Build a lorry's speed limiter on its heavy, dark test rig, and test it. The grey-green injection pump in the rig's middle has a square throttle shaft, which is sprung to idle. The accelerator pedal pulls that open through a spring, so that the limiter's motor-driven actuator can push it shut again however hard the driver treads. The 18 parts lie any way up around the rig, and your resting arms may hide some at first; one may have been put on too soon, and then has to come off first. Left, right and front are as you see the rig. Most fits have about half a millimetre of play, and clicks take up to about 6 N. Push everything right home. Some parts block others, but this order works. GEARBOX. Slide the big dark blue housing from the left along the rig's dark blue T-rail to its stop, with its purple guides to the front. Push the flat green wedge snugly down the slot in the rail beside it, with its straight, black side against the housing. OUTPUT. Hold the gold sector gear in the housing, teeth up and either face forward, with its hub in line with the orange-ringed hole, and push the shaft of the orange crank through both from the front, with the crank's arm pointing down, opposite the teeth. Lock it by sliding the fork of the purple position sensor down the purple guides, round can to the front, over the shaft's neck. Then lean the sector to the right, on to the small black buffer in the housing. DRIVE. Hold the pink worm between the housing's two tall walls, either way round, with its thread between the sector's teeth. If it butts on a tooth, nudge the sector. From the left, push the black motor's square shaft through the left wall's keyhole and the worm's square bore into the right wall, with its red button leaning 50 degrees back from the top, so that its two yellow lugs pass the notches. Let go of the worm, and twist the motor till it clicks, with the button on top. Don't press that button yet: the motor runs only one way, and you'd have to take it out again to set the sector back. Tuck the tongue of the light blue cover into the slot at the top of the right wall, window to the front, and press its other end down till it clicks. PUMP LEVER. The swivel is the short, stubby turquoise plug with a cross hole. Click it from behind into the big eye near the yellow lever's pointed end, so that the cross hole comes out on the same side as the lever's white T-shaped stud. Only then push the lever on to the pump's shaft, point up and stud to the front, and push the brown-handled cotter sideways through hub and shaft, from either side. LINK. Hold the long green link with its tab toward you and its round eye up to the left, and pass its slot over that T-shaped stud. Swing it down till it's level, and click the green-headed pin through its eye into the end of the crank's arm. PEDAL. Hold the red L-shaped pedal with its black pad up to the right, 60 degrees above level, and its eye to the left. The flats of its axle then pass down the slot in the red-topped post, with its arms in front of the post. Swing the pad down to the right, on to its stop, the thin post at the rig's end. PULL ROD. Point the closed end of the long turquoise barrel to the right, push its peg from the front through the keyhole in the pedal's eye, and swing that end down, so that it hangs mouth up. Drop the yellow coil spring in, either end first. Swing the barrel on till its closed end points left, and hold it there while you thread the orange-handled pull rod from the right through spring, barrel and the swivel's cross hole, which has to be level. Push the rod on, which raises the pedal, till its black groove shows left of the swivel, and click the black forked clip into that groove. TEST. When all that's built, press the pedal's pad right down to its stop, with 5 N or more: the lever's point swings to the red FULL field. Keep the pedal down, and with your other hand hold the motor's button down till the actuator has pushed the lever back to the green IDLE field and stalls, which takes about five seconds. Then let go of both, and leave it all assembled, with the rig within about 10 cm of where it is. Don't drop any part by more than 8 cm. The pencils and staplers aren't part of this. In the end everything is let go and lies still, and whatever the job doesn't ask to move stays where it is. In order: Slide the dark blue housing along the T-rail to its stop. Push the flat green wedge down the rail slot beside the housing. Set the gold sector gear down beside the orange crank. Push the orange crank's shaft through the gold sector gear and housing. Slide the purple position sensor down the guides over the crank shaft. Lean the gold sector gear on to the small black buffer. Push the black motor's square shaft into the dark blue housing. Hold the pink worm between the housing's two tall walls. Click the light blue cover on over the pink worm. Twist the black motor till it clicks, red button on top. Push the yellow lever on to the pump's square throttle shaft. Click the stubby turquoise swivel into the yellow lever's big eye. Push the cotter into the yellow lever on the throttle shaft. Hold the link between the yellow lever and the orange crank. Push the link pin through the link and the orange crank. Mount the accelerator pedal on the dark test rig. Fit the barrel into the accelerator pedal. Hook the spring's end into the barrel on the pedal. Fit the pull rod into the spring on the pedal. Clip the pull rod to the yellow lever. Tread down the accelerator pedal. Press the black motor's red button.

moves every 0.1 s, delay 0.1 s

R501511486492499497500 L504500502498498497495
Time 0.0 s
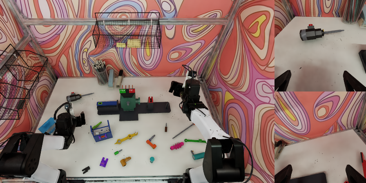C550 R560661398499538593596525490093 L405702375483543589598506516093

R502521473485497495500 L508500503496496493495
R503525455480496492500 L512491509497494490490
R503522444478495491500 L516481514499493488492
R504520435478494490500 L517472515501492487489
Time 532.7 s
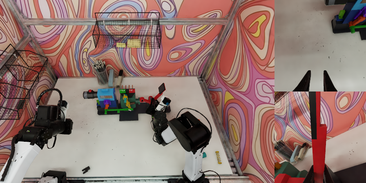C550 R524685390493501600586551505014 L415675344503579561600501494022

R501503501
R500504501
R500503501
R500502501
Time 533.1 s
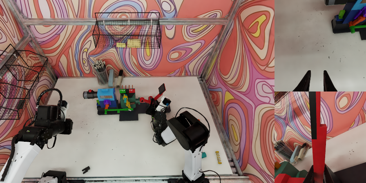C550 R524685390493500600585552506014 L415675344503579561600501494022

R500503501
R500502502
R500502502
R500502502
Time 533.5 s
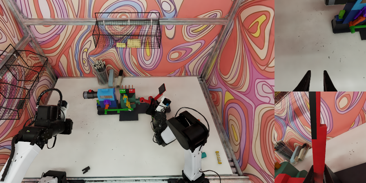C550 R524686390493500600585552506014 L415675344503579561600501494022

R500502501
R500502501
R500502502
R500502502
R500502501
R500502501
R500502501
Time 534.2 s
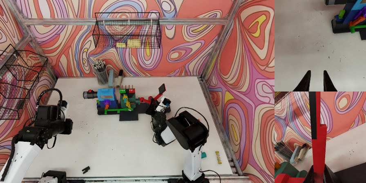C550 R524686390494500600585552506014 L415675344503579561600501494022

R500502501
R501502501498499504490
R501502501499499508490
R502502501498499512490
R502503501498499516490
R503503500499498519490
R503503500499498522490
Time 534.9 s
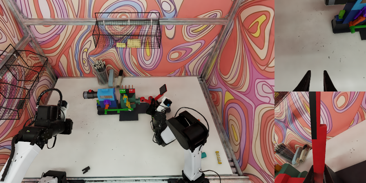C550 R525686390495500600581559504014 L415675344503579561600501494022

R504503500499497525490
R504503501499497527490
R504503501499497529490
R504503500500497531490
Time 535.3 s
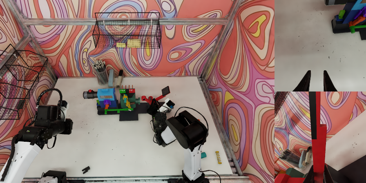C550 R526687390496500600567574503014 L415675344503579561600501494022

R504504500500497532490
R503504500500497532490
R503504501499497532490
R502504500499497532490
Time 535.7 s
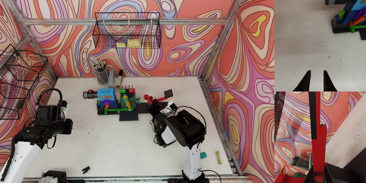C550 R527688390496500600548588503014 L415675344503579561600501494022

R502506500498497532490
R502507500498497532490
R501507500498497532490
R501507500498497531490
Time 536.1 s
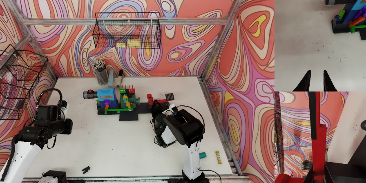C550 R528690390496500600518598501014 L415675344503579561600501494022

R499507500498497531490
R498506500498497530490
R497506499498497525490
R497505499498497521490
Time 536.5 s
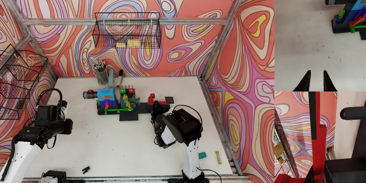C550 R528692390496501600491600499014 L415675344503579561600501494022

R498504499498498514490
R498502499499498509490
R498501499499498505490
R498501499499498504490
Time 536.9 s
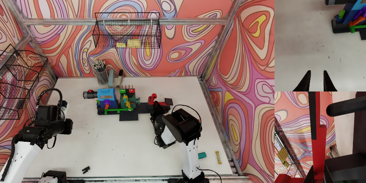C550 R528693390495501600479598498014 L415675344503579561600501494022

R498501499499498503490
R498501499499498502490
R498501499
hold
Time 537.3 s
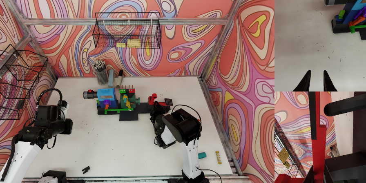C550 R528694390495501600477597498014 L415675344503579561600501494022

R499500500500499500490
R501500500500500500490
R500500500500500500514
R500500500500500500513
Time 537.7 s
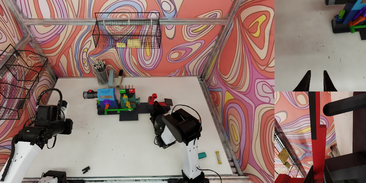C550 R528694390495502600476597497014 L415675344503579561600501494022

R500501500500500500511
R500499500501500500500
R501501494498501500500
R501504488495501500500
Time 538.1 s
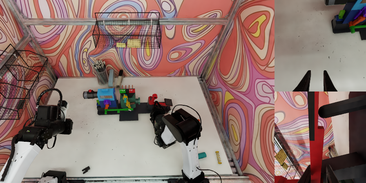C550 R528695390495504600477597495026 L415675344503579561600501494022

R502505478491501499500
R504507470488502498500
R501500469490500499500
R498493472494499501500
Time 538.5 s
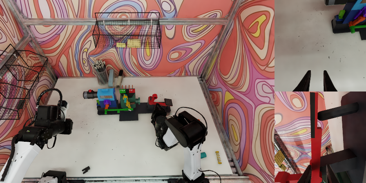C550 R529696386496510599477597489026 L415675344503579561600501494022

R499490483
R499490491
R499494496
R499493496
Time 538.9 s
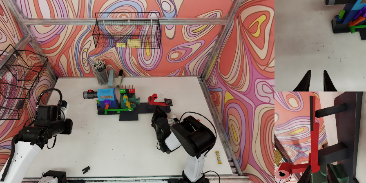C550 R529696380494517598478596482026 L415675344503579561600501494022

R499491496503501502500
R499491497503501502500
R500491499503501501500
R500492500
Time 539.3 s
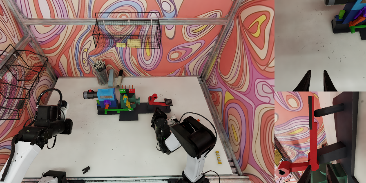C550 R529696379495517598478596482026 L415675344503579561600501494022

R500494500
R500496500
R500498500
hold
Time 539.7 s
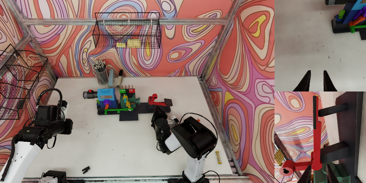C550 R529694379496516599477596484026 L415675344503579561600501494022

hold
hold
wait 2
R501516486492486487505
R504530472484473474505
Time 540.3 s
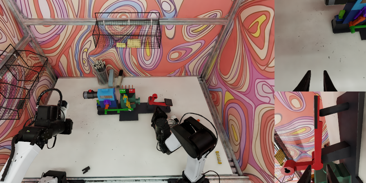C550 R529694379494515599478596484027 L415675344503579561600501494022

R516541449477462464511
R524547435473455460509
R526545422474451460513
R525543415474449462509
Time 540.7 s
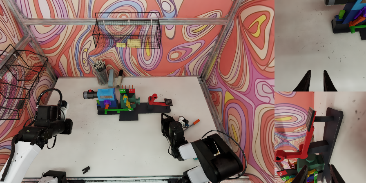C550 R539698366477534591514594468041 L415675344503579561600501494022

R525536415477450462514
R525532415478451462510
R531522419480451459514
R537509424484451457509
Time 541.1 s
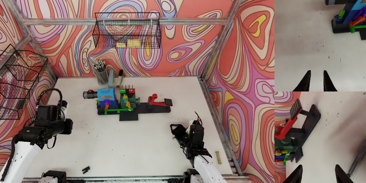C550 R553703349468558575558575467059 L415675344503579561600501494022

R540505425484449455513
R545505424482448453509
R548504425481448453518
R552504427480449453514
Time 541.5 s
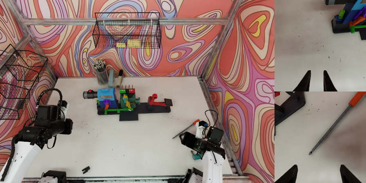C550 R567704337474575561587546481073 L415675344503579561600501494022

R545502439482458460507
R535499451486467469500
R517499468490477482500
R502499482493485493500
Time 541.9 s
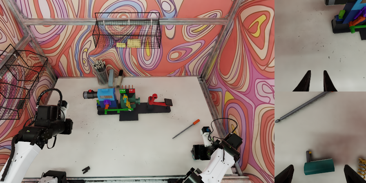C550 R584704320494591542600502510087 L415675344503579561600501494022

R495498491495491500500
R494497494497496502500
R495496496498498503500
R495495497499500504500
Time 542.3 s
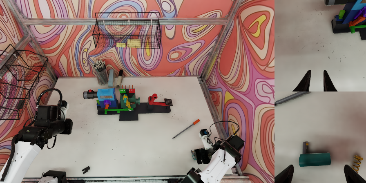C550 R585705317496593538598496520087 L415675344503579561600501494022

R496496498499500504500
R496497499
R497499500
R497500500
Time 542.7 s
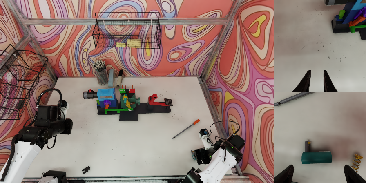C550 R584704317495593537598497521087 L415675344503579561600501494022

hold
hold
hold
hold
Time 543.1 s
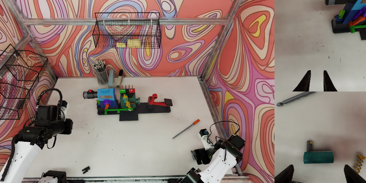C550 R584704317493593537598499521087 L415675344503579561600501494022

hold
hold
R503504503501500498494
R505508506502499497494
R504515506502499497500
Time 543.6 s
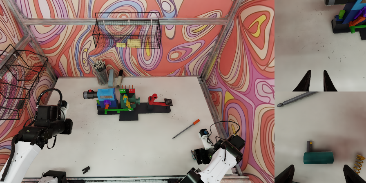C550 R584704317493593537598499521085 L415675344503579561600501494022

R502523504
R498527501500499500500
R497527501500498500500
R497523501500498500500
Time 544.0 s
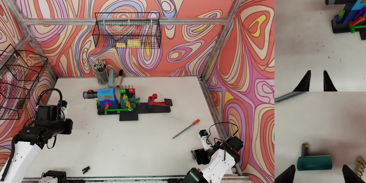C550 R585709318495592538598497521082 L415675344503579561600501494022

R497521500
R495521497498499501500
R494523492495499501500
R494522489493499501500
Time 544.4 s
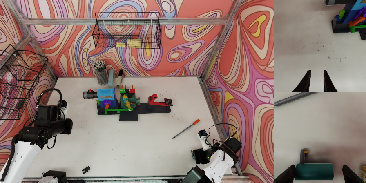C550 R585711321492590543598498522082 L415675344503579561600501494022

R495521488492500500500
R495520487492500500500
R498512492495499499500
R499509494497499498500
